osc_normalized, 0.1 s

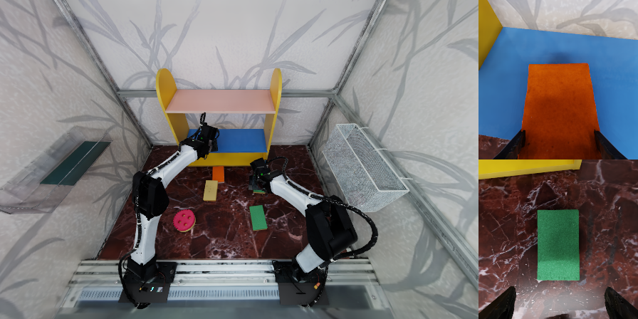R 368 -176 92, 47 -4 -88, -10 -100 0, 88. L 568 115 186, 76 14 -64, 17 -99 -1, 56. Camera -50 -59 799, 64 0 -77, 0 -100 0

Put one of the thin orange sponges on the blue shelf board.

[0.034, 0.006, -0.070, 0.008, -0.012, 0.004, -0.82, 0.054, -0.021, -0.019, 0.000, -0.010, 0.000, 0.21]
